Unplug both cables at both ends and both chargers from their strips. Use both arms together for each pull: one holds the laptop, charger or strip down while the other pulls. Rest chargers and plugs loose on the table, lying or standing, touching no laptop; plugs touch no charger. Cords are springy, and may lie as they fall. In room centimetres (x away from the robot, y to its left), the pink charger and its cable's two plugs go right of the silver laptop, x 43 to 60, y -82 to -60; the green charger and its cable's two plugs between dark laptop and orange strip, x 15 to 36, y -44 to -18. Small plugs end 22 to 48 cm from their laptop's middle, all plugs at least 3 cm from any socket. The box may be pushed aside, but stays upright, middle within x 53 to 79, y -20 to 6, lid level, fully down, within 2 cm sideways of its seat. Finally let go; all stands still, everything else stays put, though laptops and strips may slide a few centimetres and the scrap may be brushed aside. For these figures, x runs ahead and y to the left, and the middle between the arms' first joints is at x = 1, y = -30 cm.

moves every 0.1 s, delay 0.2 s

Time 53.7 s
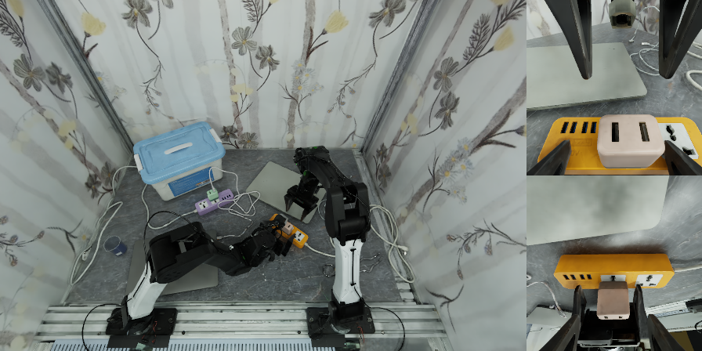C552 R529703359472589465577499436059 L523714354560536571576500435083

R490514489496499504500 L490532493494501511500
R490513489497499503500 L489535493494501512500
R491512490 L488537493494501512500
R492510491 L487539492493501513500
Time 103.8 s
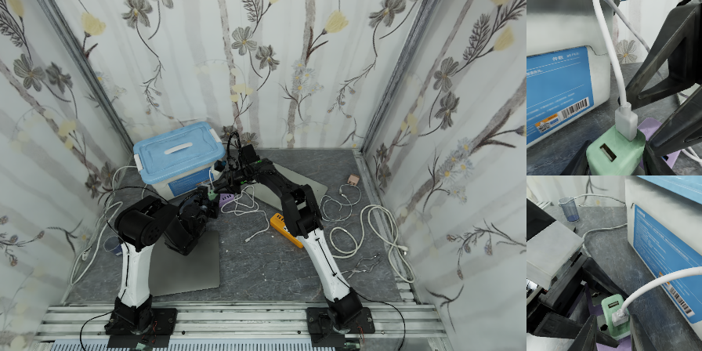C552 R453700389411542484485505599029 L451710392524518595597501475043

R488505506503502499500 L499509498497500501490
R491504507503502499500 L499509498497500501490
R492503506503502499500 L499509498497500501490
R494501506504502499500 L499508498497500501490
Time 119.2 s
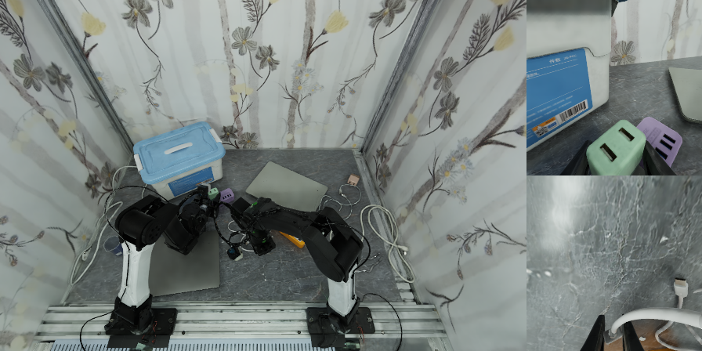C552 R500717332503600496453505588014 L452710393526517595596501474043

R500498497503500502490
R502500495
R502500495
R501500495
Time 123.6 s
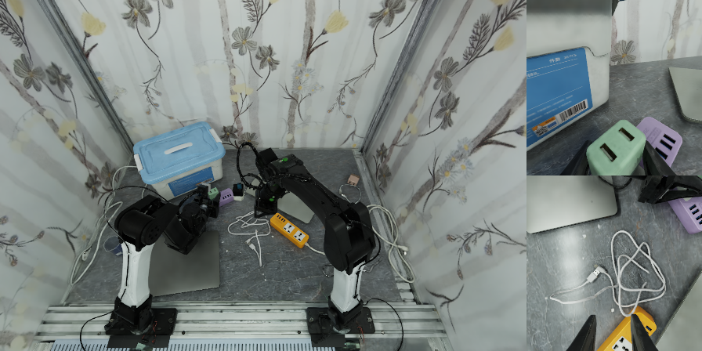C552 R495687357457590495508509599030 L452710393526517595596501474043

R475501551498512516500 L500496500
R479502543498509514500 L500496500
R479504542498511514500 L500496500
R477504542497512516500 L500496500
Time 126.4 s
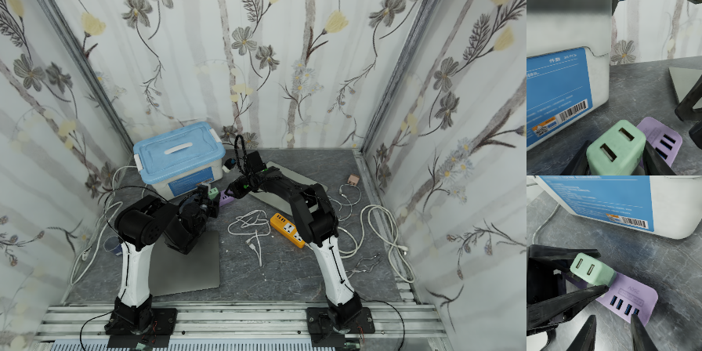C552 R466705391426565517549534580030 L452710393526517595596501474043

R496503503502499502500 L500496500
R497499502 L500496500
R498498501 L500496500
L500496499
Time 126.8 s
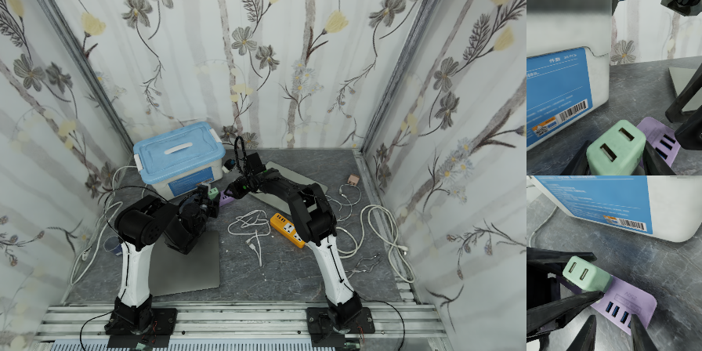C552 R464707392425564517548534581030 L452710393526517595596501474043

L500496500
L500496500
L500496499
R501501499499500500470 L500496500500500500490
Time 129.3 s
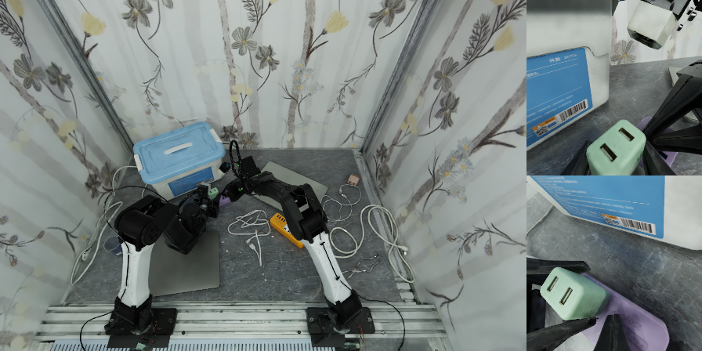C552 R459714394423563515545535582000 L452710393526517595596501474043

R503509500498501497500 L501496501
R503508500498501498500 L500496501
R503508499498501498500 L500496501
R504508498498501498500 L501497501
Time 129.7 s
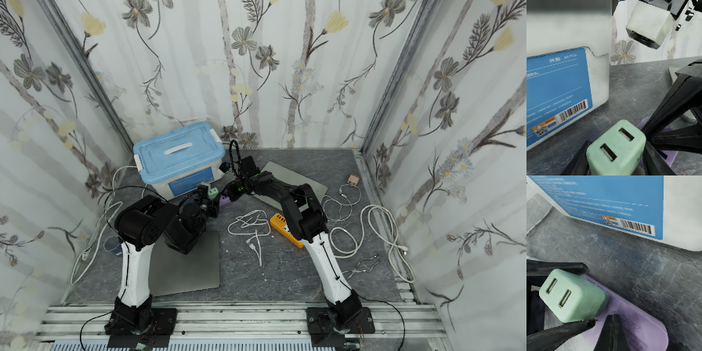C552 R458714394423562515545535582000 L452710393526517595596501474043

R504508498498501498500 L500497501
R504508498498501498500 L500497501
R504508498498501498500 L501497501
R504508498 L500497501
R504508498 L500497501
R504507498 L500497501
R504507498 L500497501
R504507498 L500497501
R503507498 L501497501
R504507498 L501497501
R504507498 L500497501
R504507498 L500497501
R503507498 L500497501
R506514496497501496500 L501495501
R508521494495501495500 L500493501502500499490
R510527492493502493500 L500493501
R511533491492502492500 L500493501
R513539490490503491500 L500491501503500504490
R514544489489503490500 L499489500504501507490
R515545488489503489500 L499489500504501507490
R515545488489503489500 L498487500505500501490
R515545488490502489500 L498485500508499496490
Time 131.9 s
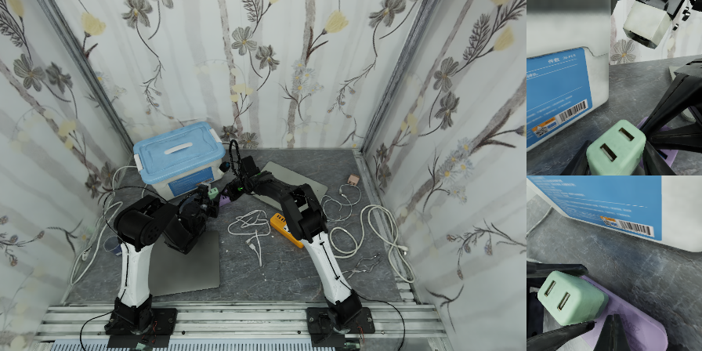C552 R458714394423563515545536581000 L452710393526518595596502473043

R515545488490502489500 L498483500505498493490
R515544488490502489500 L498481500501498490490
R515544488490502490500 L498480500500499496490
R515545488490502489500 L499479500500500502490
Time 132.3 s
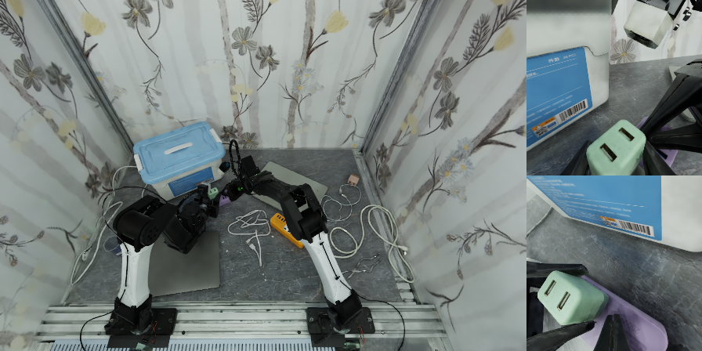C552 R458714394423563515545536581000 L452710393526519595597499474043

R515545488490503489500 L499478500506501506490
R516545489490503489500 L499477501512501508490
R516546489490503489500 L500476501515501502490
R517546489490503489500 L499475501516500495490
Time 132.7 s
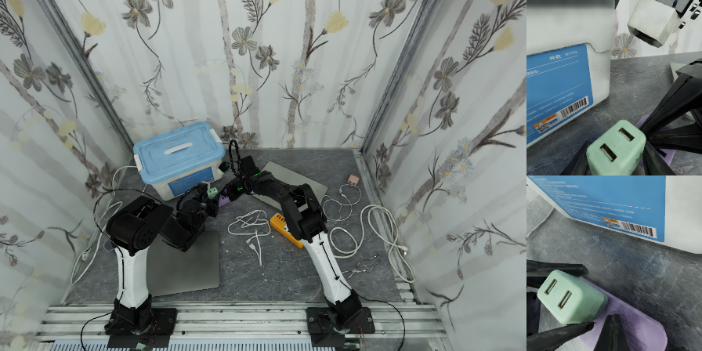C552 R458714394423562514545537582000 L451710393526524594596501473043

R517546489490503489500 L499475501511498490490
R517545489490503489500 L499473502507498488490
R517545489490503488500 L500472502504499494490
R518545489490503488500 L501471501504500501490
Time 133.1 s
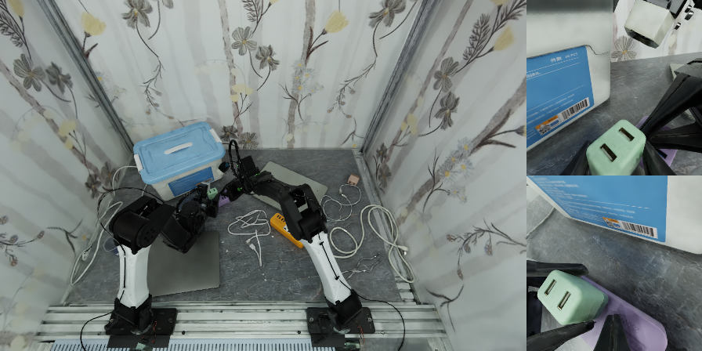C552 R458714394423562514544536582000 L451710393525521594597499474043

R518545489490503488500 L501471501509501505490
R518546489490504488500 L501471502514502507490
R519546490490504488500 L501470503517501501490
R519546490490504488500 L501470503518500494490
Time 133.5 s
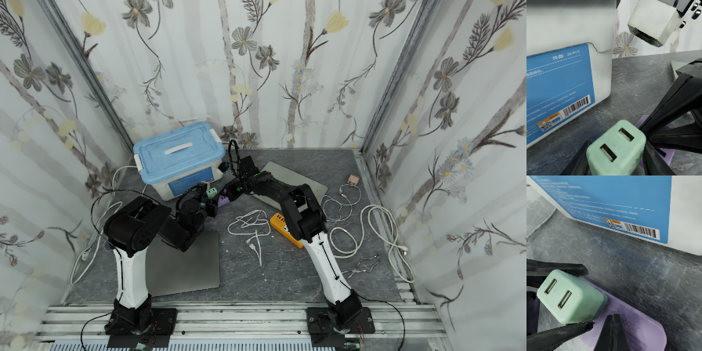C552 R457714394422561514544537582000 L451710392525525594596501474043

R519546490490504488500 L501470503513499489490
R519546490490504488500 L502469503509498487490
R520546490490504488500 L502468502509499493490
R520546490490504487500 L502467502511500498490
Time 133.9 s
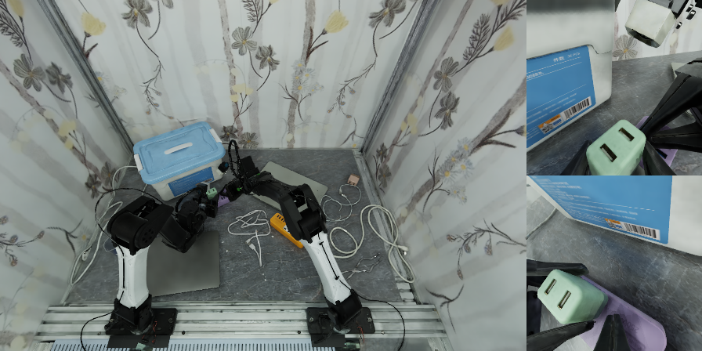C552 R457714394422561514544537582000 L450710393525523594597500474043

R520545489489504487500 L503467502511501500490
R520545489489504487500 L503467503512501499490
R520545490490504487500 L503467503512501499490
R520545490490504488500 L503467503512500498490
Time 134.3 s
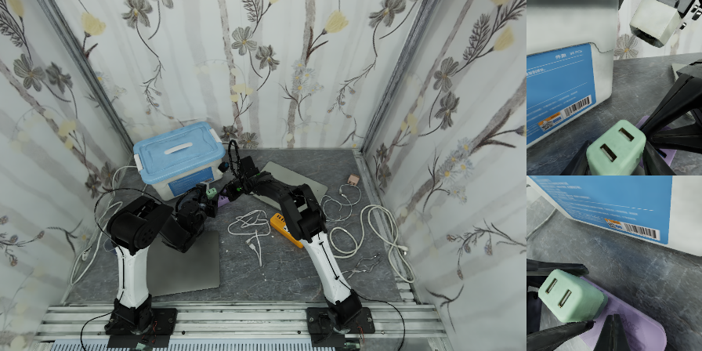C552 R457714394422561514544537582000 L450710393525523594597499474043

R520545490490504488500 L503467503512500498490
R520546490490504487500 L502467503511500498490
R519546489490504487500 L502468503511500498490
R520545489490504487500 L502469503511500497490
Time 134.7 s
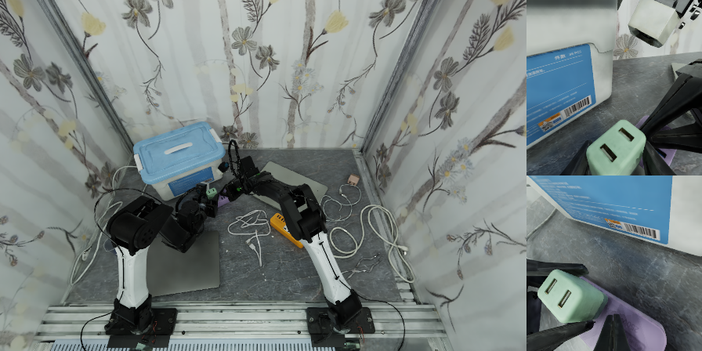C552 R457714394422561514544537582000 L450710392525523594597500474043

R520546490490504487500 L502470503511500496490
R520546490490504487500 L501471503511500495490
R520546490490504487500 L501471503510500495490
R521546490490504487500 L501472504510500495490
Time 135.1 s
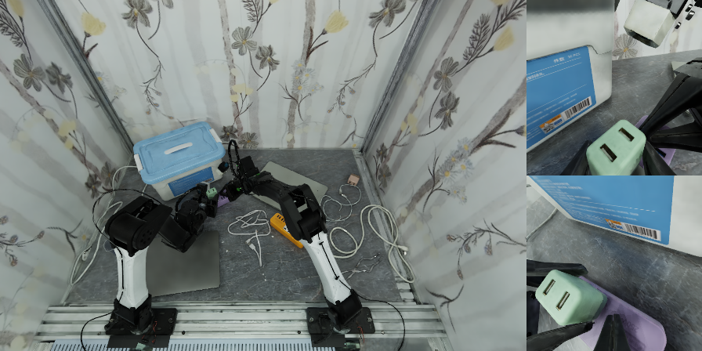C552 R457714393422561514543537582000 L450710392525523594596503474043

R521546490490504487500 L502472504511501499490
R521547490490504487500 L502473505512501504490
R521547490489504487500 L503474505513501498490
R521547490489504487500 L502474505514500491490
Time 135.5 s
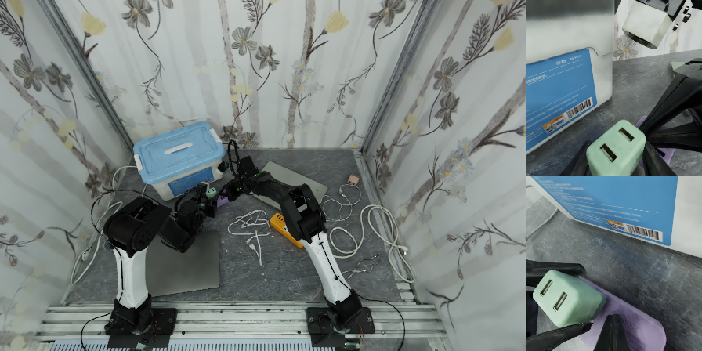C552 R456713393422561514543537583000 L450709392525523594596506473043

R521548489489504487500 L502475505509499486490
R521548489489504487500 L502476505505498483490
R521548489489504487500 L503476505503499489490
R522548489489504487500 L503475506503500497490
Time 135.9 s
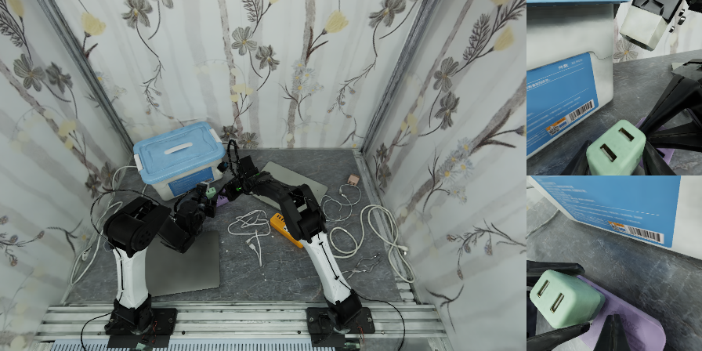C552 R456713393422561513543537583000 L450708392524522594597503474043

R521545489490504487500 L503491504502502505490
R521545489490504487500 L501531500496502514490
R521545489490504487500 L500558498489501511490
R521545489490504487500 L501565498487501504490
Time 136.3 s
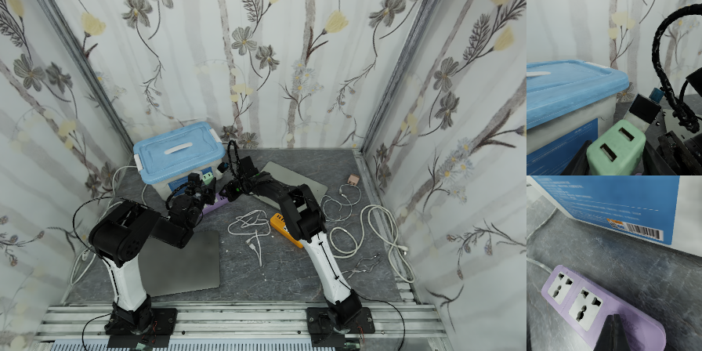C552 R456714393422561514543537582000 L451684394525496597597500475043

R521545489490504487500 L501566498480501499490
R521545489490504487500 L500565498475501496490
R521545489490504487500 L500564498473501503490
R521545489490504487500 L500564498472501512490
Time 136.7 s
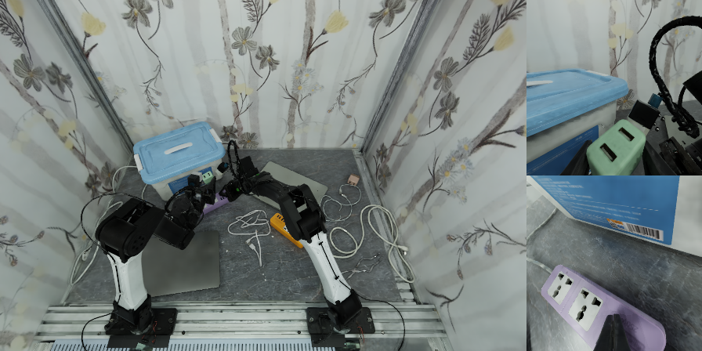C552 R456714393422561514543537582000 L451684394525492596597497475043

R521545489490504487500 L500561498477501513490
R521545489490504487500 L500561498482501511490
R521545490490504487500 L500565498482501509490
R521545489490504487500 L500565498482501509490
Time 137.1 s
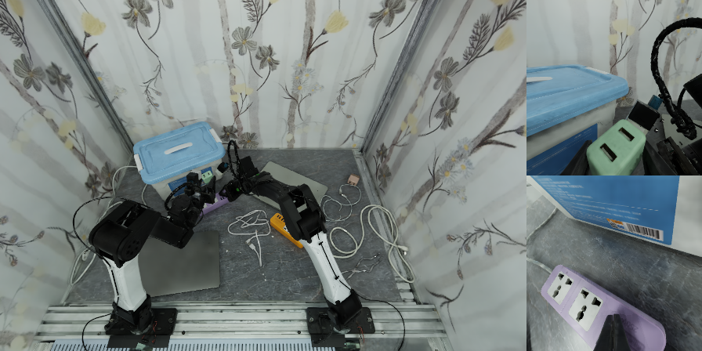C552 R456714393422561514543537582000 L451684394525495597597497475043

R521545489490504487500 L501569499480501509490
R521545489490504487500 L501571499479501509490
R521545490490504487500 L501572499478501509490
R521545489490504487500 L500572499478501509490
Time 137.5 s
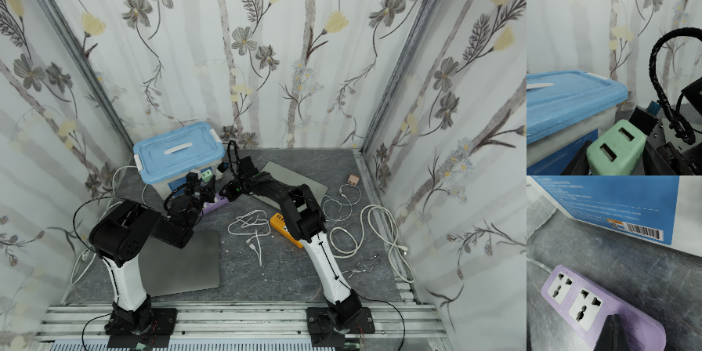C552 R456714393422561514543537582000 L451682394525493597597497475043

R521545489490504487500 L500567498480501509490
R521545489490504487500 L500556498482501508490
R521545489490504487500 L500543498486501506490
R521545489490504487500 L500527498490501504490
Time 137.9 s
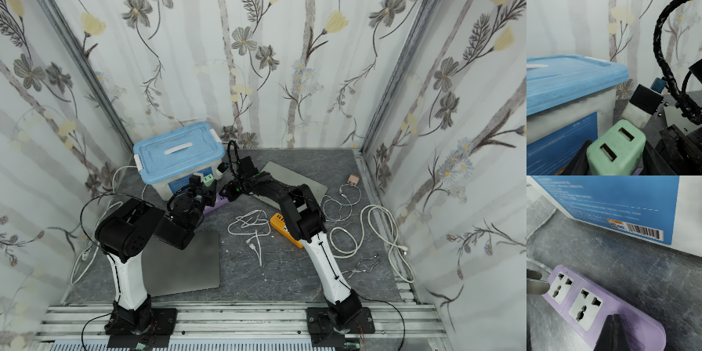C552 R456714393422561514543537582000 L451693394526504597597499474043

R521545489490504487500 L499516499494500503490
R521545489490504487500 L499510499496500502490
R521545490490504487500 L499505500
R521545489490504487500 L499502500
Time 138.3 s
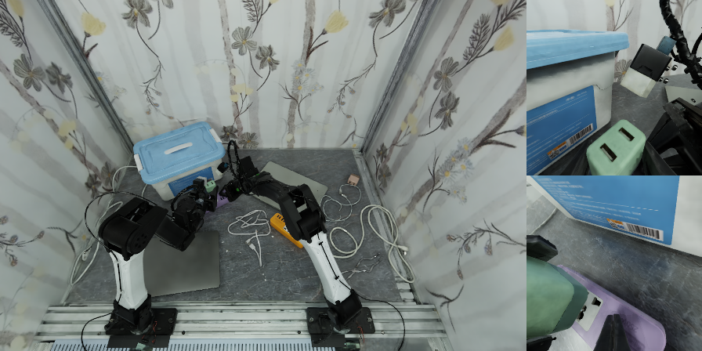C552 R456714393422561514543537582000 L451699393526512596596500474043

R521545489490504487500
R521545489490504487500
R521545489490504487500
R521545489490504487500
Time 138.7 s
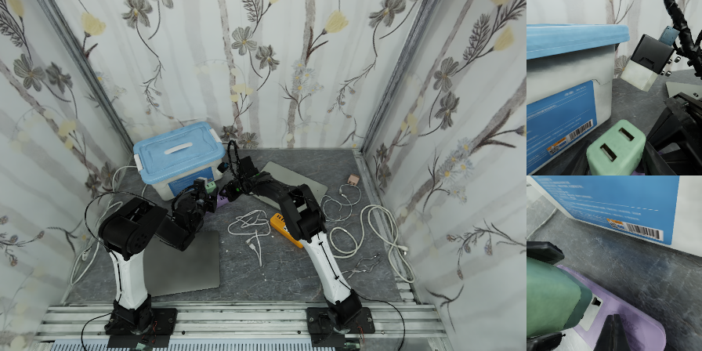C552 R456714393422561514543537582000 L451700393526514596596501474043

R521545489490504487500
R521545490490504487500
R521545489490504487500
R521545489490504487500
R521545489490504487500
R521545490490504487500
R521545489490504487500
R516533492492503490500 L498498492496498500490
R511521495495502494500 L496498483491497500490
R507512497497501496500 L497497470485496500490
R503502499499500499500 L500490462482495499490
R502499500499500500500 L503491466484495499490
R509488500501503498500 L504503470480494500490
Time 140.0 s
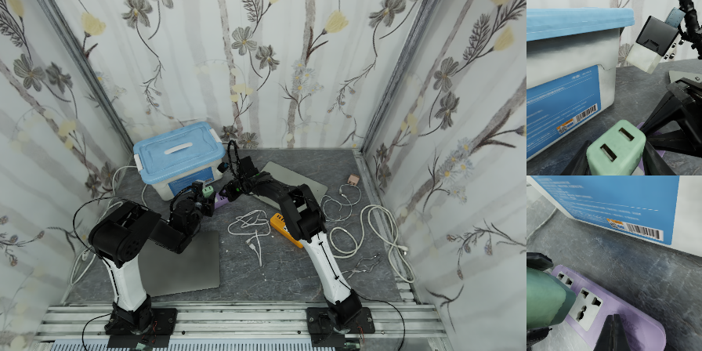C552 R456714393422561514543537582000 L449700386524524594597499476043

R515476499503505497500 L501515473474492502490
R523465497504507496500 L503517473473492502490
R529453497506508495500 L505507476476492501490
R527443498508507497500 L505503478479492501490
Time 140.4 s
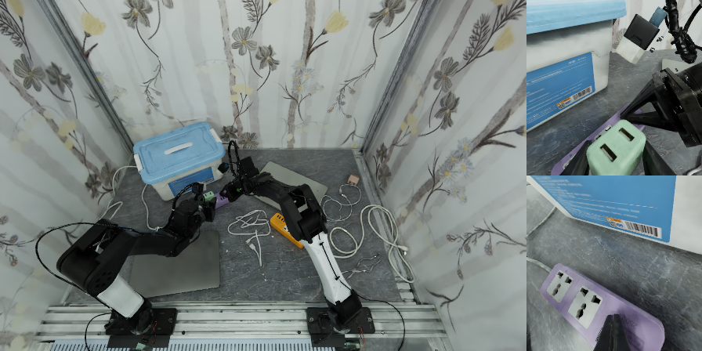C552 R459714392425564516547535581000 L451700378520542588598495480043

R529436499511507499500 L505504476479492501490
R531428501514507501500 L506504473479492502490
R520429506515505505500 L503500479486494501490
R517426509517504506500 L503497480487494501490
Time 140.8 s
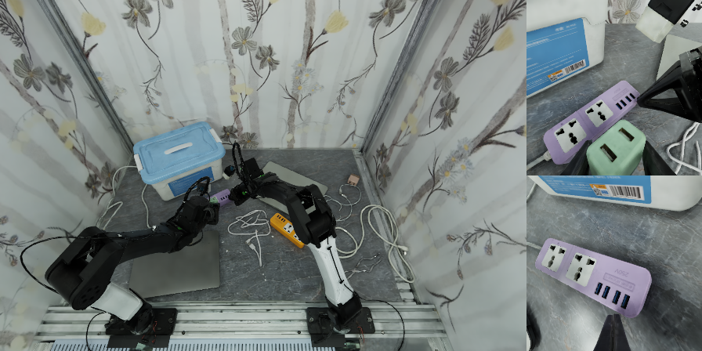C552 R470713386436574520558531575000 L455703372516559579599493485043

R520431506518504506500 L503496478487493501490
R529435500518505505500 L508493476485493501490
R532433501520505505500 L510491475485493501490
R531429505522504506500 L507494473483492501490
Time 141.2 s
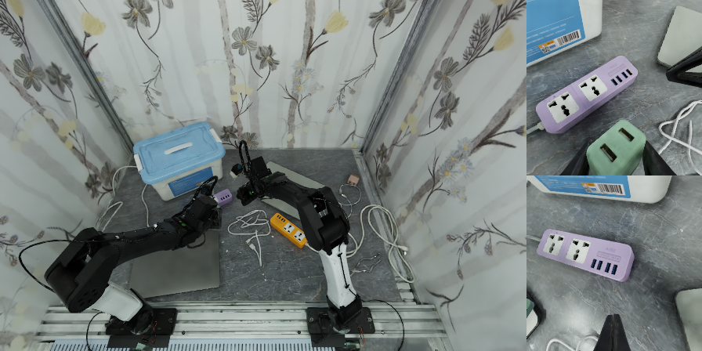C552 R480707383441577526565525572000 L458704366514570570599492489043

R530429506523504506500 L506499471481492502490
R529433505523504506500 L505503470481492503490
R530435503522504505500 L506506468479493504490
R531436503522504505500 L506507465478494504490
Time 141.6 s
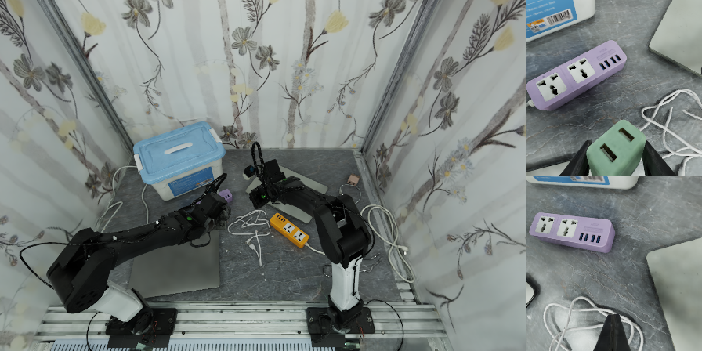C552 R493702379448577535571517569000 L463702360511579560599489495043

R531436503522503505500 L506504466479494503490
R530438502522503504500 L508503462477493503490
R529440502522503504500 L509504458474492504490
R517445505520501505500 L511504455472492504490
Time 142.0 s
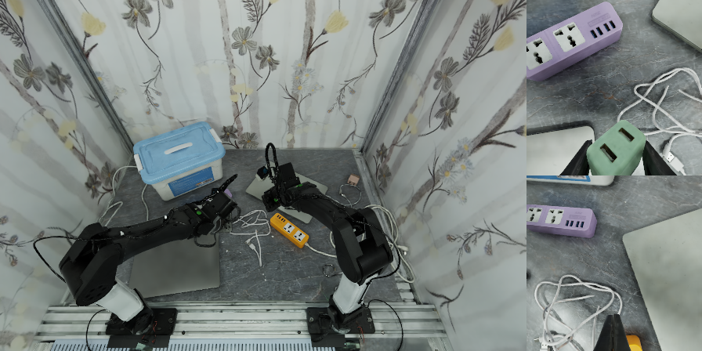C552 R507696375454577545576508564000 L468704352508590542599490502043

R505451508517499506500 L510504451471492505490
R496454511516497507500 L508504449470492505490
R494457511515497507500 L508503449469492505490
R493457511514497507500 L504502455470492506490
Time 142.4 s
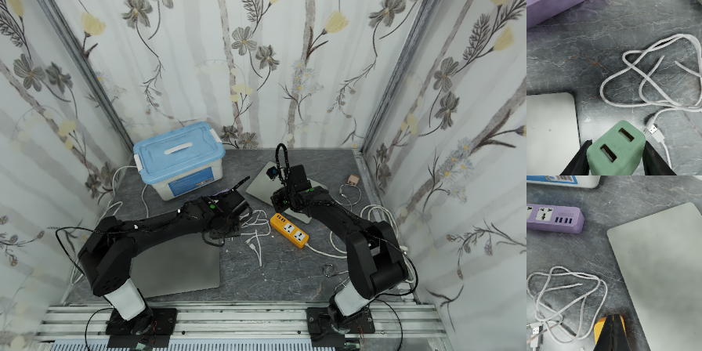C552 R511693374457576549578504563000 L474706344507597522599491509043

R493457511514497507500 L500501460471492506490
R493459510514497507500 L498503464477494506490
R493464509512497507500 L497505466483496506490
R494475507508498505500 L495509471489497506490
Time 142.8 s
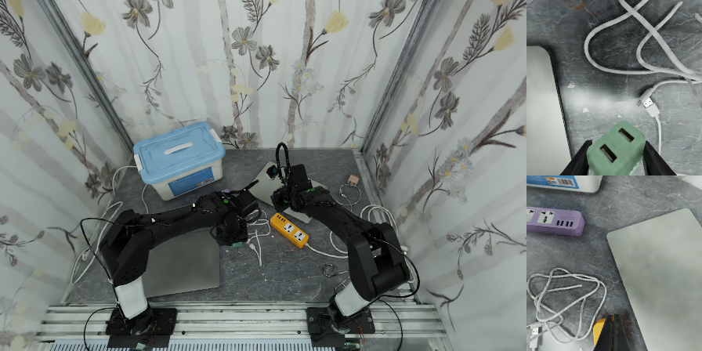C552 R511689375455572553577502563000 L478709336506600499599494516043

R495488504503498503500 L496513475492498505490
R497496502 L494517479494498506490
R499499501 L492519484495498506490
L493516487496499505490
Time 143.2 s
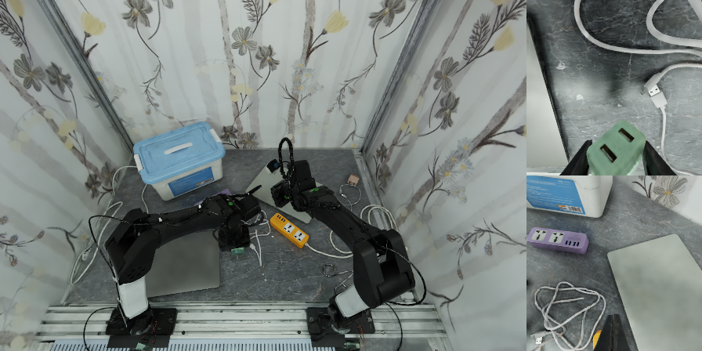C552 R509682376450566557576501565000 L479714331505600492598496518043

R501503500 L493509489497499505490
R500504500 L493506489497499505490
R500504500 L493507489497499505490
R500504500 L491509488496499505490
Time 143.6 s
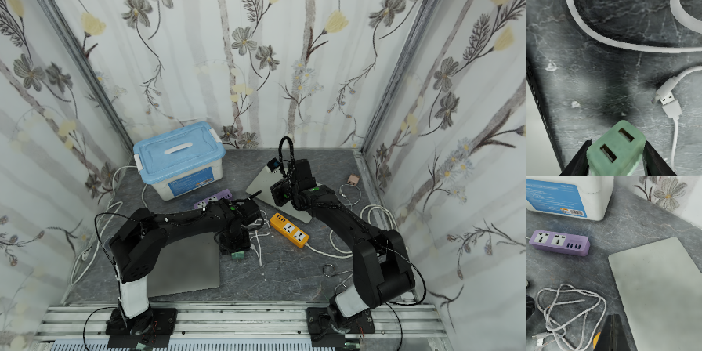C552 R509682377450565557576501565000 L480717331506600492598496518043

R500504499 L490510487496499506490
R501505499 L490510488496500506490
R501505499 L491507488496500506490
R501504499 L491504488496500506490
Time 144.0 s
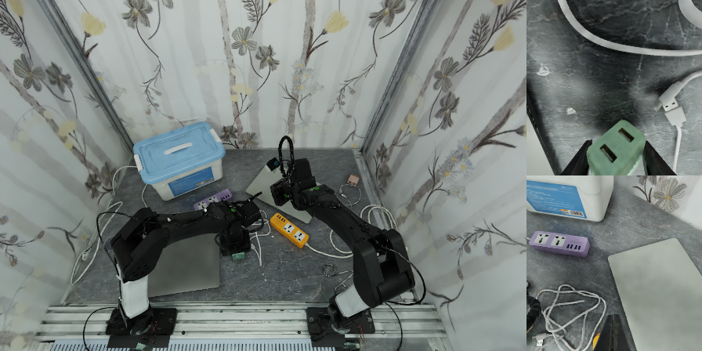C552 R509682377450565557576501565000 L480720331506600492598496518043

R501503499 L491502488496500506490
L491502488496500506490
L491502488496500506490
L491502488496500506490
